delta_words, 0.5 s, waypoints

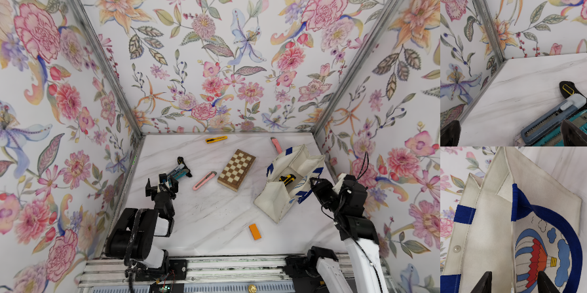R 394 676 360, -5 51 86, 58 71 -39, 45. L -278 778 435, -37 10 92, 91 24 34, 96. Camera 899, 1 77 63, 100 -1 0

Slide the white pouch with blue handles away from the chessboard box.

R left 1 down 1 away 12 tipaway 1 close 1 L right 0 tipaway 0
